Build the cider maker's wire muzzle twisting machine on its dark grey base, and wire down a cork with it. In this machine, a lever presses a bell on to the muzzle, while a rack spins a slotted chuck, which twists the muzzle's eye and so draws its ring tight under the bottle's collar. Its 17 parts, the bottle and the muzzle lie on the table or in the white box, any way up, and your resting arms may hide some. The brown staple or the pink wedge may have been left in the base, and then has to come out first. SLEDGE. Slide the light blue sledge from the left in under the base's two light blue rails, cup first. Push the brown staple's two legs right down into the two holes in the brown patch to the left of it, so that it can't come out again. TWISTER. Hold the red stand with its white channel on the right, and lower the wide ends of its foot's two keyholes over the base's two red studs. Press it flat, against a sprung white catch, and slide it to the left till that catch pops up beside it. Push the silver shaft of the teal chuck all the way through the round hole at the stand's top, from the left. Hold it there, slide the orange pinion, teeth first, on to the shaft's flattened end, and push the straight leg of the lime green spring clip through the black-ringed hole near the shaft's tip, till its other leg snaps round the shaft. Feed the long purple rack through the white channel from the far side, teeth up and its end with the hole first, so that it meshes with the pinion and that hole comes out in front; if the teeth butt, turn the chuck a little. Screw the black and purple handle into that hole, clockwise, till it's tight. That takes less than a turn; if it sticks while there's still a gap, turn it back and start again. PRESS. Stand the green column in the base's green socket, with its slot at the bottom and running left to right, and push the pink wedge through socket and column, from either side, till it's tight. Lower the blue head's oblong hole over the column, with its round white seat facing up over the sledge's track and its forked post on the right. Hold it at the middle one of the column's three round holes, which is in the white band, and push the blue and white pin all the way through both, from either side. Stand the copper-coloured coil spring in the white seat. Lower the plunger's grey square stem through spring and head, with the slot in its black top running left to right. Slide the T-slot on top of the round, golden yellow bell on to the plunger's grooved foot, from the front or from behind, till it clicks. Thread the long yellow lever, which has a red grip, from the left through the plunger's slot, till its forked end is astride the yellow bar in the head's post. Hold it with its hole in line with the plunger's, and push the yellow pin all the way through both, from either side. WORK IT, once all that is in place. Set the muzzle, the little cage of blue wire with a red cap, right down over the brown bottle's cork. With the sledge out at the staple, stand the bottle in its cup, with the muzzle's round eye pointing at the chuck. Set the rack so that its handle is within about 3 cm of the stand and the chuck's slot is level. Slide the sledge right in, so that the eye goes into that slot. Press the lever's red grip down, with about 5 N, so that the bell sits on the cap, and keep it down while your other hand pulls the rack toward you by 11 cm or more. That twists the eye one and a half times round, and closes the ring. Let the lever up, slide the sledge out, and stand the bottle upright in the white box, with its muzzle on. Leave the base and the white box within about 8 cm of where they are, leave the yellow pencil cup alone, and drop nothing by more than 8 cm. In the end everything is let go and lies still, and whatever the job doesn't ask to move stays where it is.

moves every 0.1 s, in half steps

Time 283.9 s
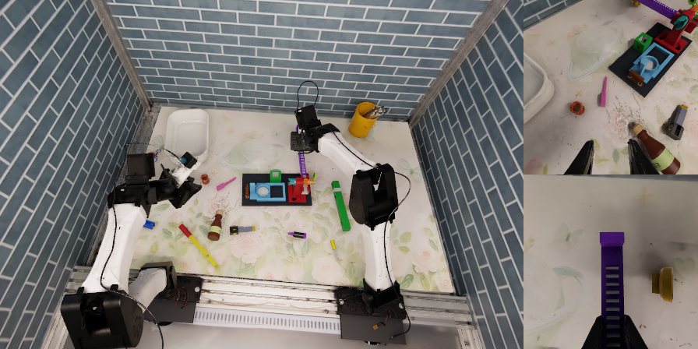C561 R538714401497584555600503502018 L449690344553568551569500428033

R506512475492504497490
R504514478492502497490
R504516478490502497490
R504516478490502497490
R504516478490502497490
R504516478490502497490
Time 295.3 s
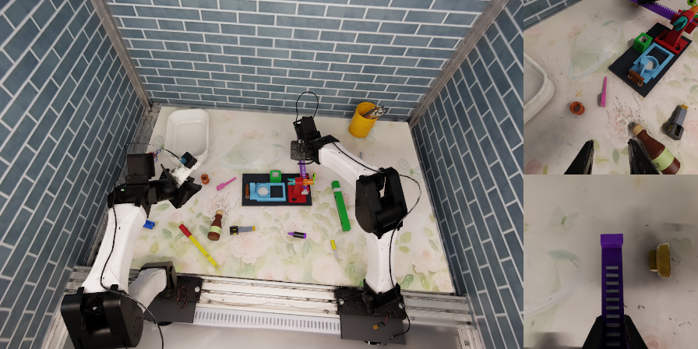C561 R539717393500582557600501499018 L449690344553568551569500428033

R505494514508502497490
R506492518508502497490
R506492518508502499490
R505492516508502499490
R503494516508502499490
R503494516506502499490
R503494516506502499490
R503494516506502499490
R503494516506502499490
R503496512
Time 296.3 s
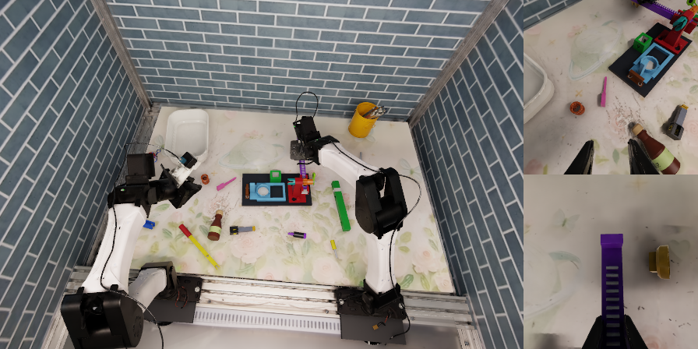C561 R539716394500581558600501499018 L449690344553568551569500428033

R503498510
R503498508
R503498506
R502500504
hold
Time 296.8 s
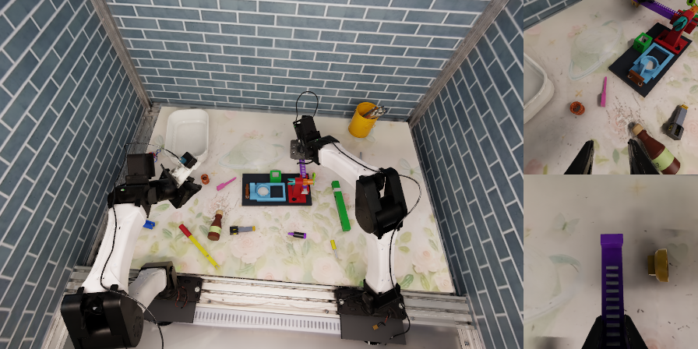C561 R539716395501580559600500499018 L449690344553568551569500428033

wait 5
R497500494
R497500490
R499500486
R502500482
R502500476
R502500472
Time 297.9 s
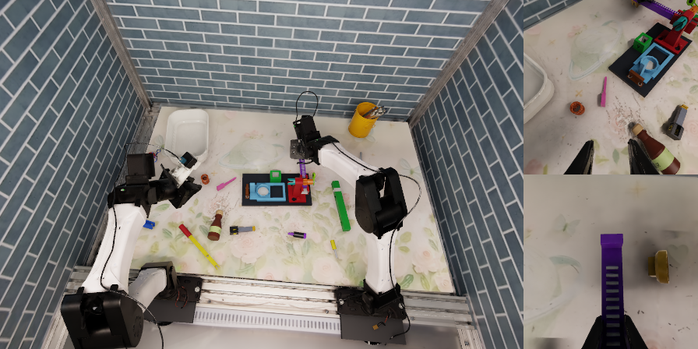C561 R539715395500580560600500499018 L449690344553568551569500428033

R501502466500500500490
R501504462
R501506464
R499508464492498499490
R499508464490498499490
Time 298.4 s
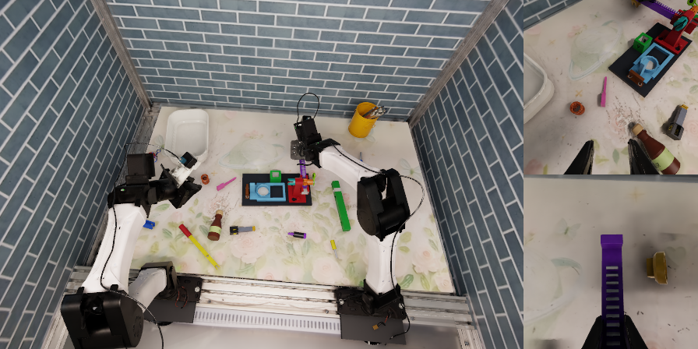C561 R539715395500578563600501499018 L449690344553568551569500428033

R499508464490498499490
R499508464490498499490
R499508464490498499490
R499508464490498499490
R499508466490498497490
R499508466488498497490
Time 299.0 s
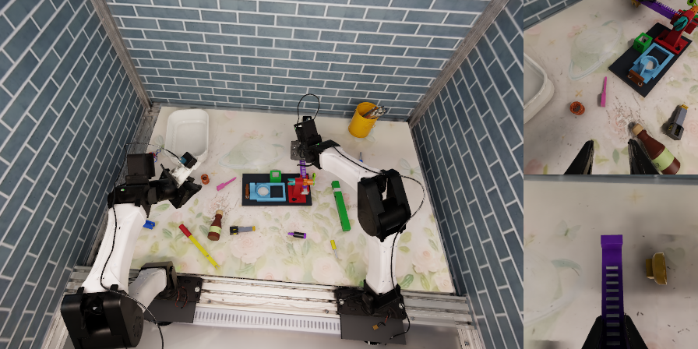C561 R539715395500577564600501498018 L449690344553568551569500428033

R499508464488498497490
R499508464486498499490
R499508464486498499490
R499508466486498499490
R502508474488498499490 L529500510503510492500
R503508484490498499490 L558500521507518483500
R505506492492498497490 L577500529508522477500
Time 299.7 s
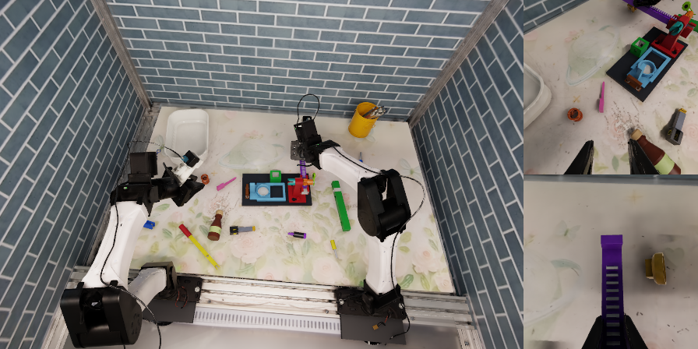C561 R539715395501577564600501498018 L453690346558565549566498425033

R504506498494500497490 L591508526506526473500
R505506506 L592512524504526474500
R503506510496498498490 L590512520504526474500
R503504510 L590512520504526474500
R501502512 L592510520504528474500
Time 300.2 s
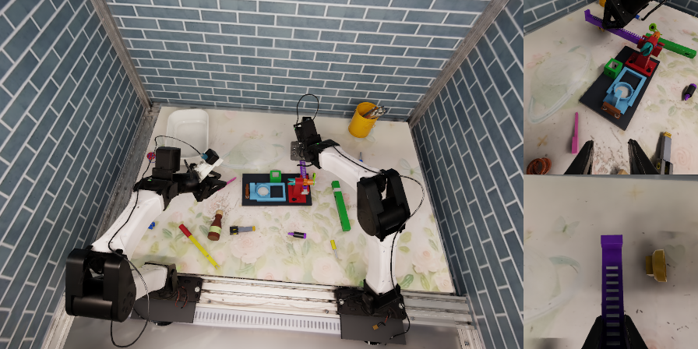C561 R539715394501578562600500499018 L470694350574556537551489415033

R501500514 L578506517504524478500
R501500516 L580506515504524478505
R503500516 L582504515504526476505
R503500516 L573502512504524480500
R501498514 L577506513502524478500
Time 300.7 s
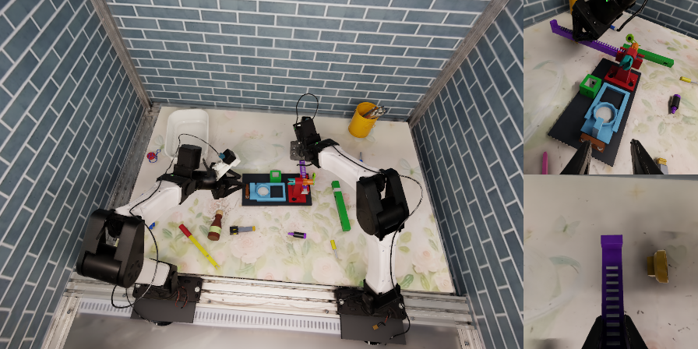C561 R539716395501578562600500499018 L484700352585548523536481409038

R499498510 L584498519506526475500
R499498506 L578494519506524477500
R500498504 L580498519504524478500
R500498504 L582498517504526478500
R500498504 L576498516504524480500
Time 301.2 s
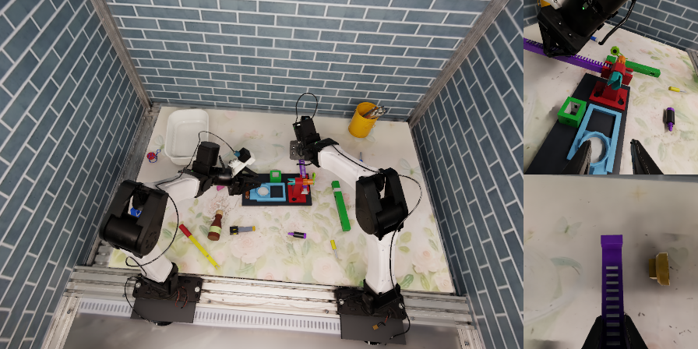C561 R538716395500578562600500500018 L499704355592538510520476405038

R500498504 L571502512502522482500
L561500509502520482500
L559500511503518484500
L549500508503516486500
L541500505503514488505
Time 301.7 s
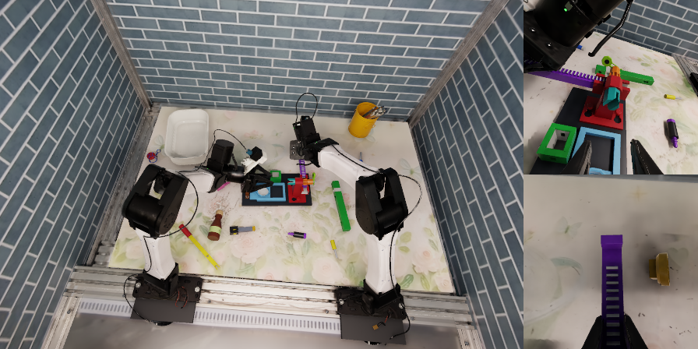C561 R538716395500578562600500500018 L509707358595531500508474404039

L534498503503512490505
L532500501501510492500
L530500499501510494500
L528502500501508494500
L526504500501508494500
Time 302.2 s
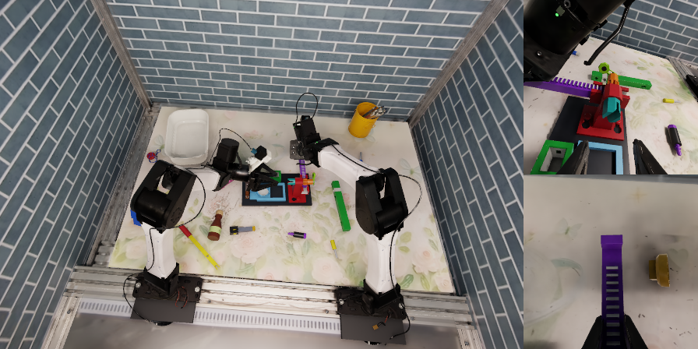C561 R538715395500578563600500500018 L513707359596527496503474404042

L526506500499508494500
L522504500500506496500
L516502499500506496500
L512500497
L510500497
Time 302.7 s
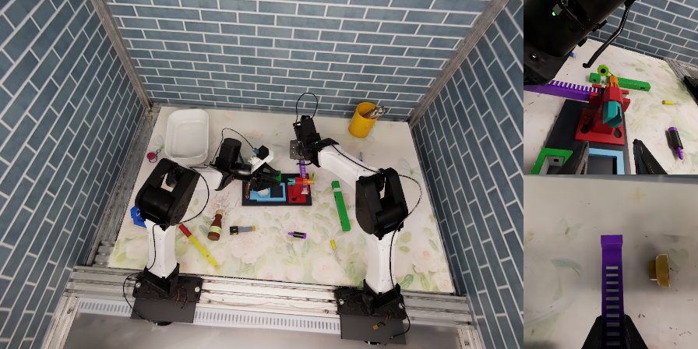C561 R538715395500578563600500500018 L515708359596525494501473404042

L510502497
L510502497
L510502497
L506502497
hold
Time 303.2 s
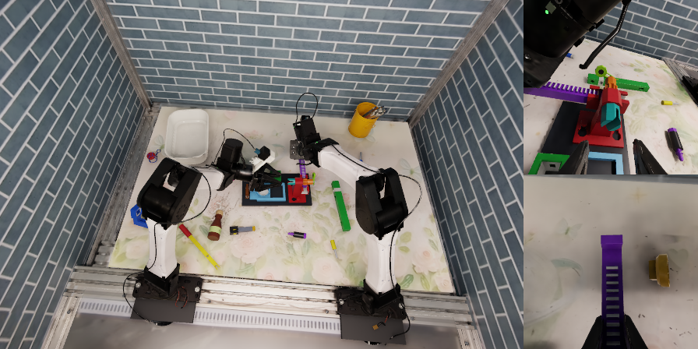C561 R538715395500578563600500500018 L516708359597525492499473404042

hold
hold
L518502502500496500500
L531506505
L535508507498494500500
L533510509498492502500
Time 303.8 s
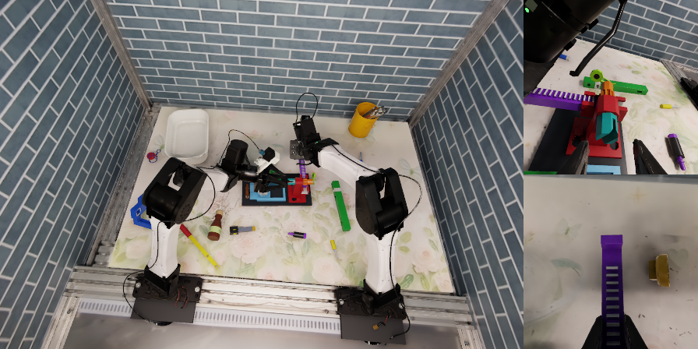C561 R538715395500578563600500500018 L520709357597524490497472404042

L525508512498492502500
L521508512500492502500
L517508513502492502500
L515510509502492504500
L515508509502494504500
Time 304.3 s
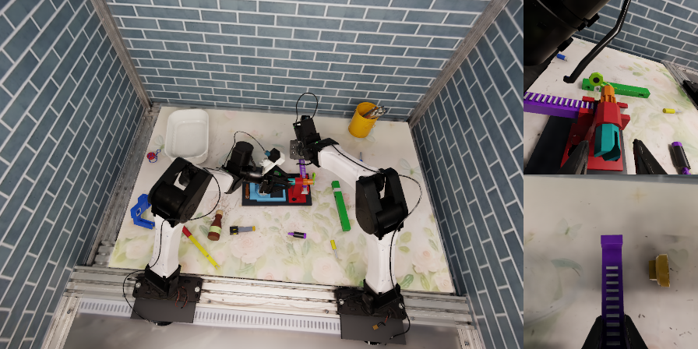C561 R538715396500578563600500500018 L524710357597524491498471404042

L517508507502494504500
L515510507
L509510507500494502500
L503508510500494502500
L501506512502494502485
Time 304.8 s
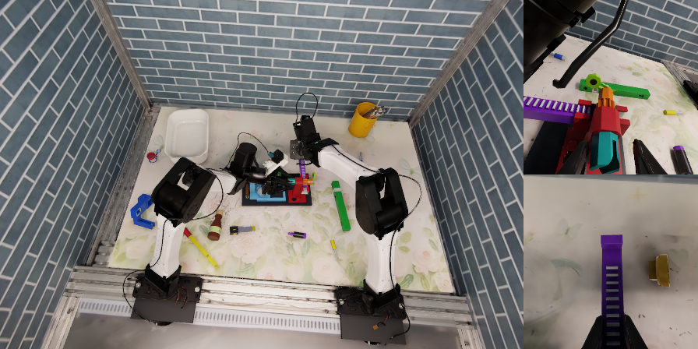C561 R538715396500578563600500500018 L527711357597524490497471404039

L499502512502494502485
L499502512502494502491
L499502508
L499502506
L498502504
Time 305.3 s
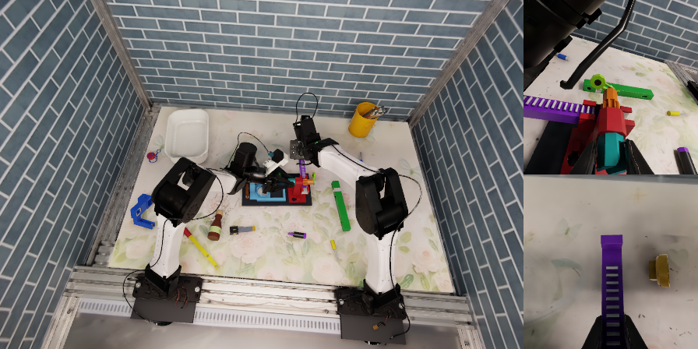C561 R538715396500578563600500500018 L527711358597524492499472404027

L498502502500498502485
L500502502500500502485
L500502500500500500491
L500500500500500500491
L500502500500500500491
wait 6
L500500502514500501490
L500500504530500499490
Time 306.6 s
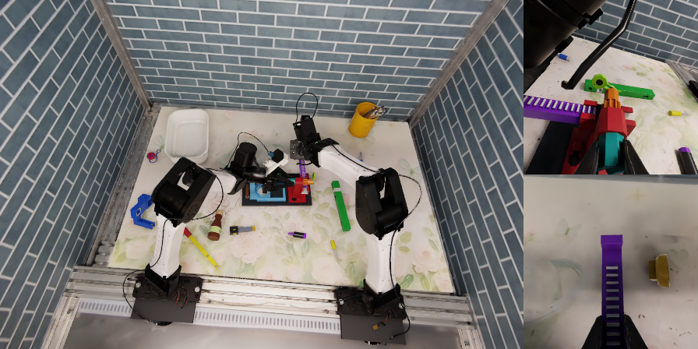C561 R538715396500578563600500500018 L527711358597524493499474403022

L500500504538500499490
L500498502542498500490
L498498500540498501490
L498500498538496501490
L498500498534496501490
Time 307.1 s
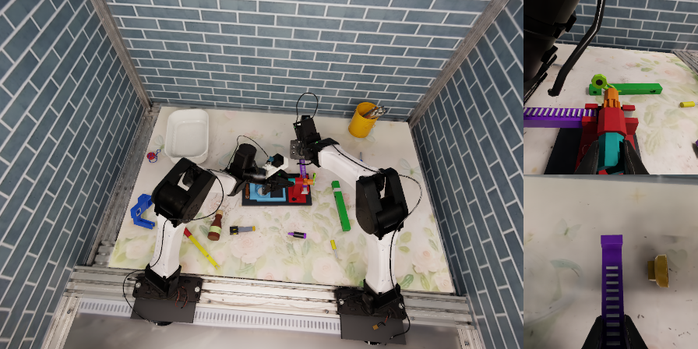C561 R539715396500578563600500500018 L527711358597524496497493400022

L498500498530496503490
L498500496522496504490
L498500496516496505490
L498500496512496503490
L498500496508496503490
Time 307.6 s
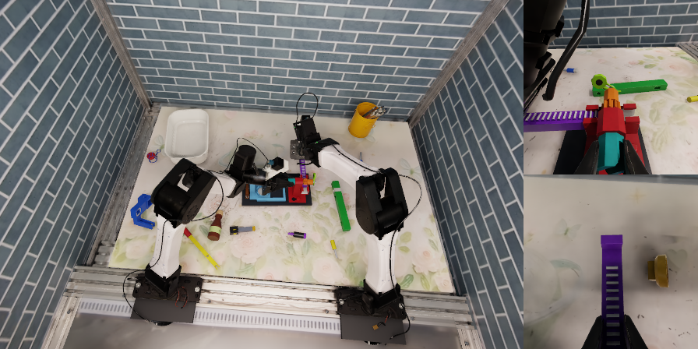C561 R539715396500578563600500500018 L527711358597524498498502400022

L498500496508496503490
L498500496504496504490
hold
hold
hold
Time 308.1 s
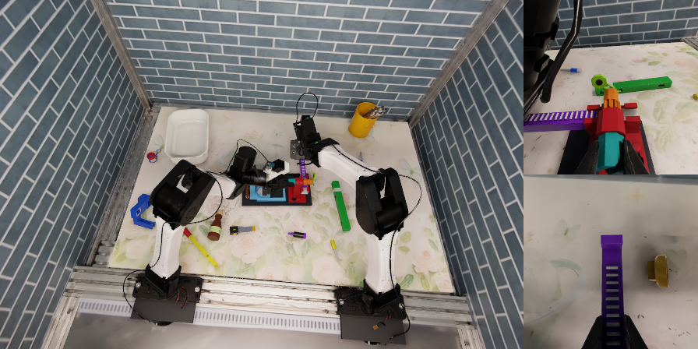C561 R539715396500578563600500500018 L527711358597525501500507400022

hold
hold
L500500498498502500514
L500500498498502500505
L500500498500502500516
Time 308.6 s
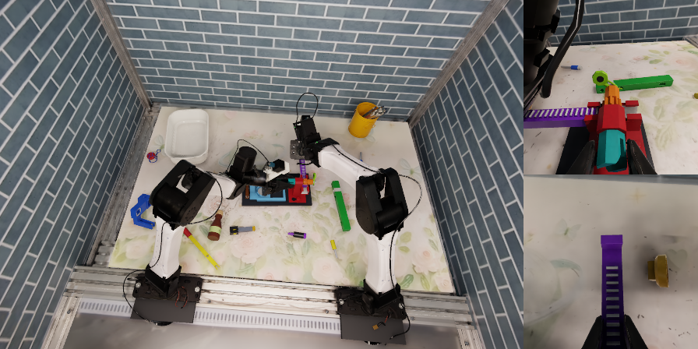C561 R539715396500578563600500500018 L527712359596527502501505400031

L502494498504502498510
R498500496 L504492500504502498508
R493500493504498500490 L504492500
R495502488 L504492500504502496500
R501502484502500500490 L504492500
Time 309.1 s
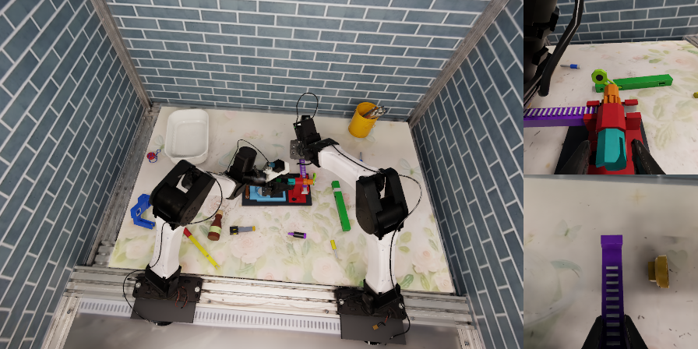C561 R539715396500577563600500500018 L527712358596527502501505400040

R500502480 L504492500
R500504476 L502494500
R502506472 L502496498
R501508468
R501508464
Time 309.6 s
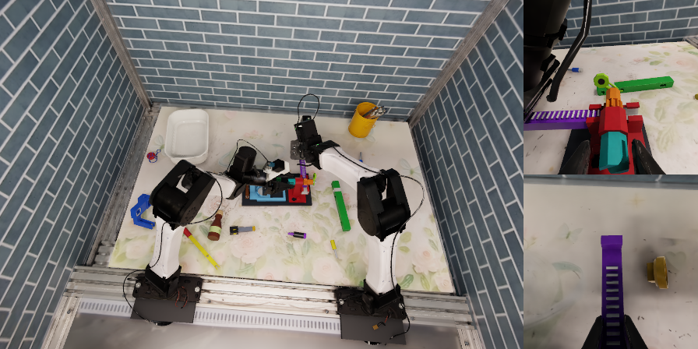C561 R539715396500575566600501500018 L527710359597526502500507400040

R501510460494500497490
R501510460492500497490
R499510460490498497490
R499510460490498497490
R499510460490498497490
R499510460490498497490
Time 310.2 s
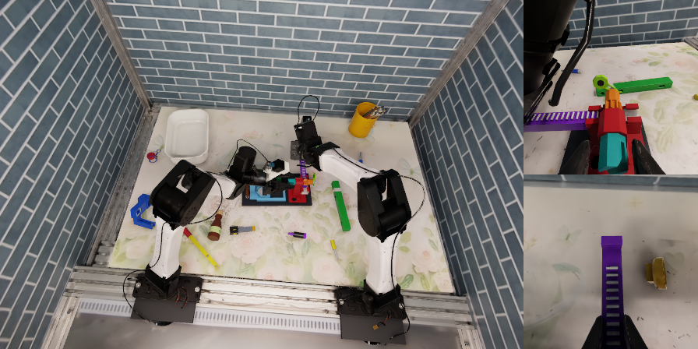C561 R539714396500574567600500499018 L527710359597525502500507400040

R499510460490498497490
R499512460488498497490
R499512460486498497490
R499512462486498497490
R499512462486498497490
R499512462486498497490
R499512460486498497490
R499512460486498497490
R502510474490498499509
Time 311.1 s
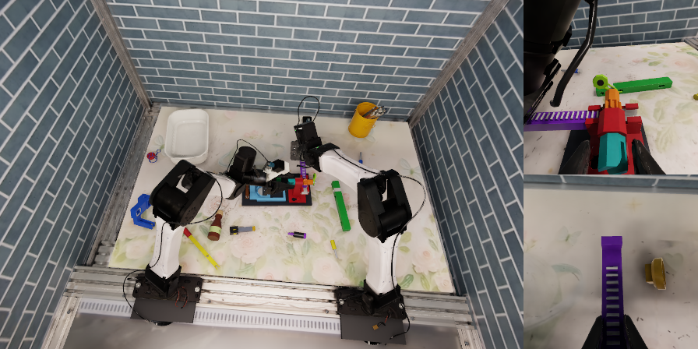C561 R539714396501573568600500499018 L527710358597525502500507400040

R507508487492500499500
R508510495494500499500
R508512503
R506510503
R504510504
R500508496
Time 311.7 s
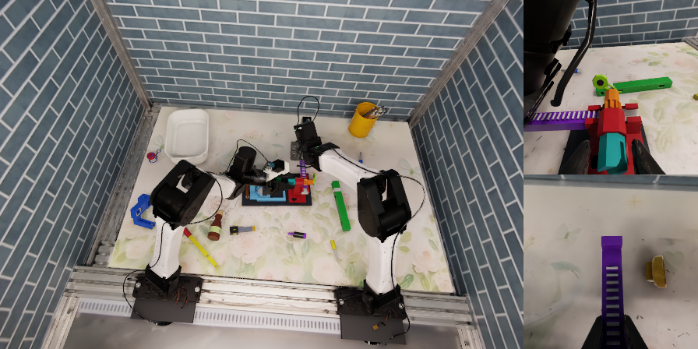C561 R539715395501575567600500499018 L527710358597525502500507400040

R495508492
R497506488
R501506486
R502506480
R502504478
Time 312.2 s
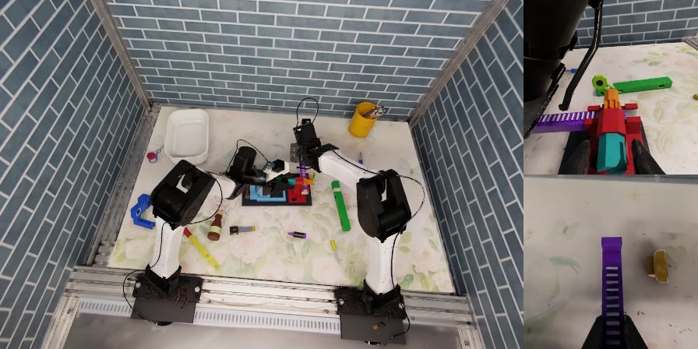C561 R539717394501576566600500499018 L527710358597525502500507400040

R502496480
R502494478
R502496480
R500498480
R500500482
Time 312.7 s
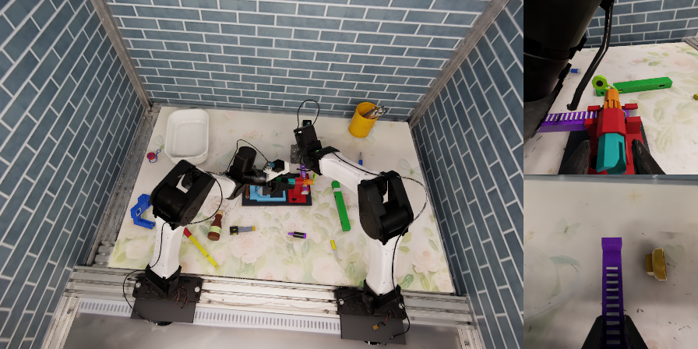C561 R539716393501574567600500498018 L527710358597525502500507400040

R501500484
R501500484
R501500484
R501500484
R501502486
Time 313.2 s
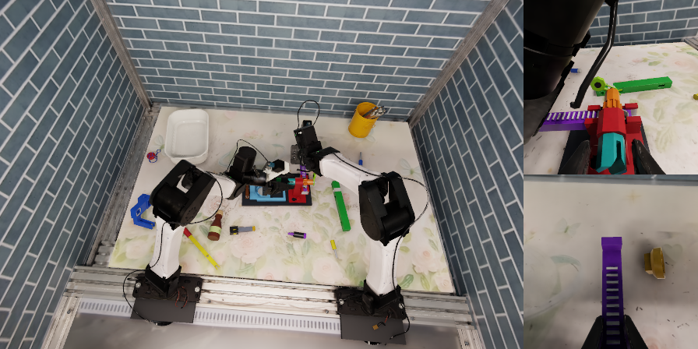C561 R539716392501574567600500498018 L527710358597525502500507400040

R499504488
R502502496
hold
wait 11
L486498499
L472496496498502502500
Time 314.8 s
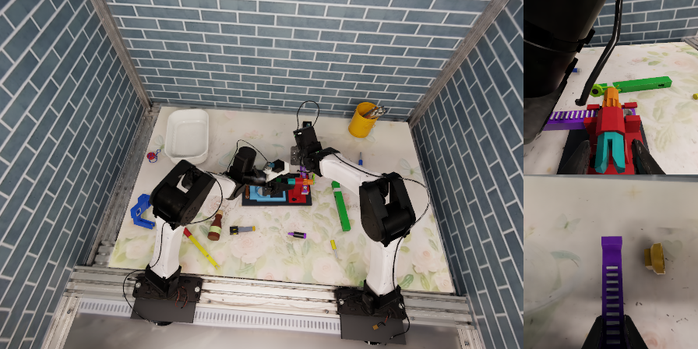C561 R539716391501575566600500498018 L527711358597526501500506400040

R501504492494500499500 L446492497
R500506482490500499500 L426478500500500502500
R502506480488500499500 L410462502501488506500
R500504478488500499500 L407450498501482510500
R500504480488500499500 L421458495499482512500
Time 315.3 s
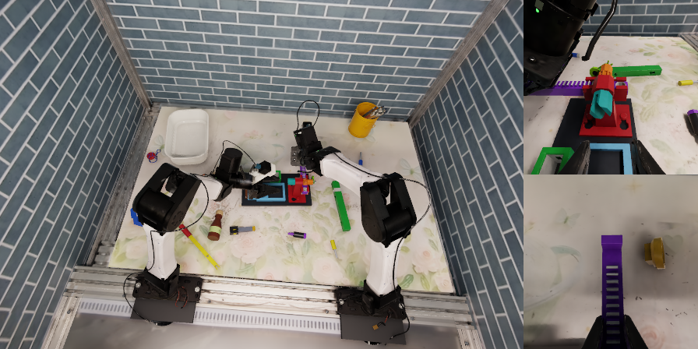C561 R539716389501577564600500499018 L515712355595531502503500400040

R500506482488500499500 L416468499497474514500
R498504480488500499500 L415476493494472519500
R498504480490500499500 L414480485494472519500
R498504480490500499500 L413470490496470518500
R498504478488500499500 L411470490496470520500
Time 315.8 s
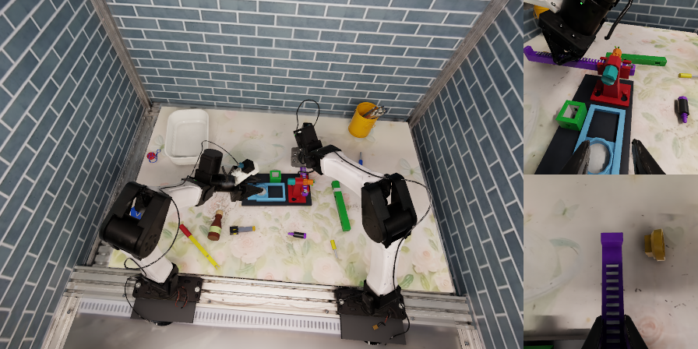C561 R539716387501580560600500498018 L497706352590541517521495402040

R498504480490500499500 L423478491496474518500
R498502480490500499500 L421478487494474519500
R496502480490500499500 L416482483492474519500
R496500482492500499500 L430488484493478517500
R496500482494500499500 L428484482495478516500
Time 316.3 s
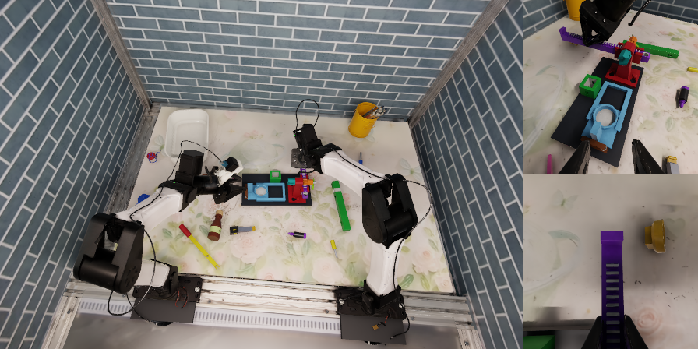C561 R539716384501583556600500498018 L483701350582550528536494407040

R496500482 L422486479494476519500
R497500486 L434488484495480516500
R499502486 L430480484495478516500
R499502486 L426480482496478518500
R499502488 L437480489497480514500
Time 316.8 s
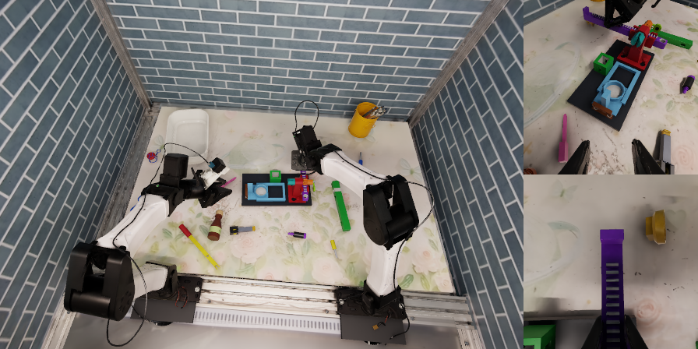C561 R539716382501584554600500499018 L470700347573558536549492413040

R499502488 L433468492501480514500
R501502490 L433464492501480514500
R501502492 L440462497503482514500
R499502492500500498500 L446458497505484514500
R499502494 L451464496505486512500
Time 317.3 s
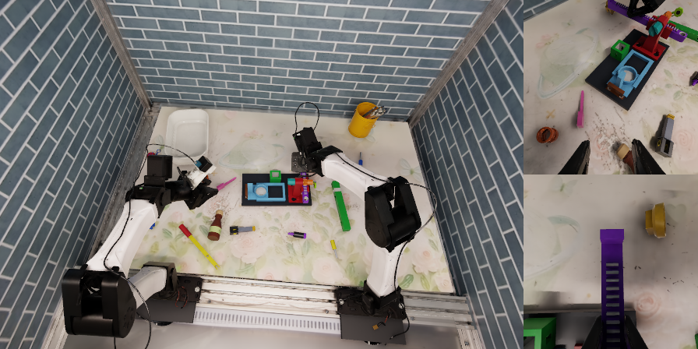C561 R539716380501584553600500499018 L460696345564564542560493420040

R499502492 L449466496505486512500
R501502492 L460468497507488511500
R499502492 L466468499507490509500
R502502496 L470468501507492509500
L470468505509492507500
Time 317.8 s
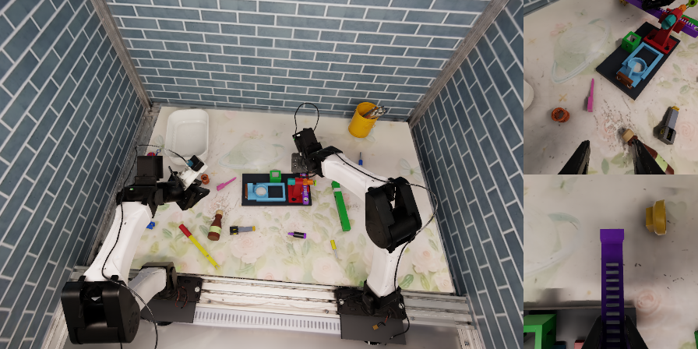C561 R539716379501585553600500499018 L454695344559567545565494425040

L472466504511492507500
L474466504511494507500
L474466504511494507500
L476466506511494507500
L482470506511496507500
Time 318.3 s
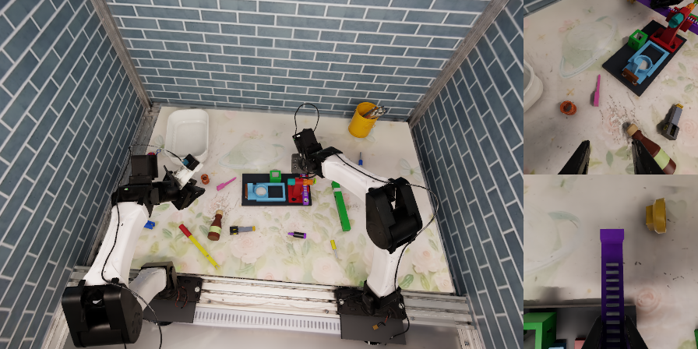C561 R539716378501585553600500499018 L450694343556569547568495427040

R500500504 L486472505510498505500
R500500504 L488472505510498505500
R500500504 L491472507510498505500
R500500504 L491470507512498505500
R500500504 L491470507512498503500
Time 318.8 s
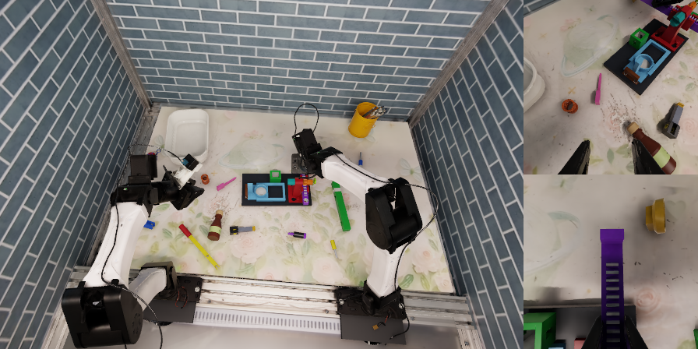C561 R539716378501585553600499499018 L450692343555569548568496427040

R500502504 L493474507510498503500
R500502504 L494486505506500501500
R500502504
hold
R500502504
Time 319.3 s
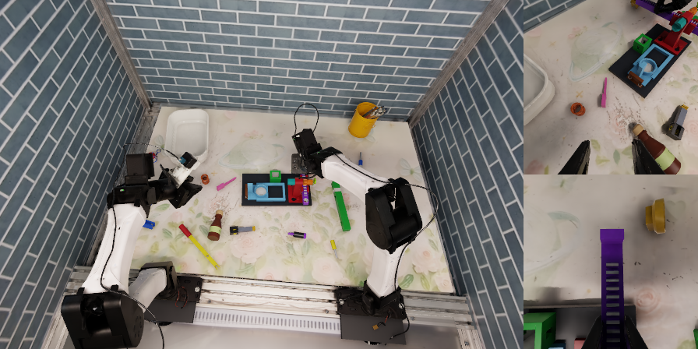C561 R539716378501585553600499499018 L449690344554567551569500427040

hold
hold
R500500502 L530514495498508504500
R498498500 L557526489499516508500
R498498500498500500500 L573534488499520512500
R498498500498500502514 L575542485499520512500
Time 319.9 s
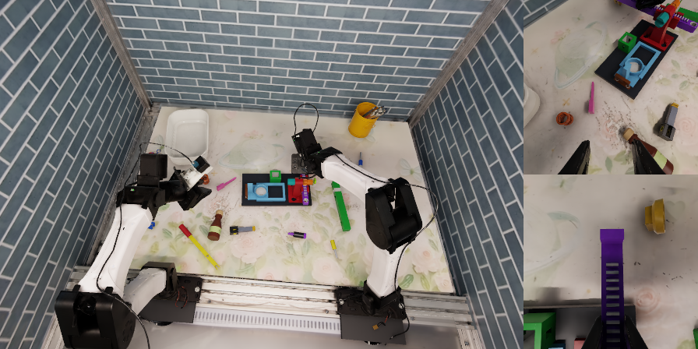C561 R539716378502585553600499499021 L458692342556570545560503420040

R498498500498498502509 L571546486499518510500
L573544484499520510500
R496498500 L553534491501512506500
R496498500498498502510 L553532491501512506500
R494498499498498502510 L559534489501514508500
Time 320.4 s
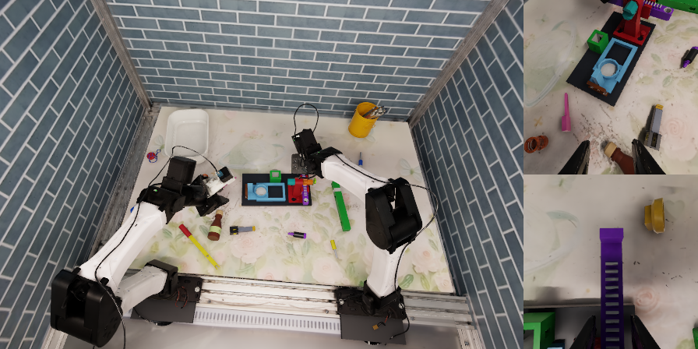C561 R539716378502585553600498499034 L471698338558573535547505412040

R494498501500498502506 L575540483499520508500
R494496501 L559534487499516506500
R496496502 L555532489501514506500
R496496502 L563528486501518506500
R498498500 L576534479501522508500
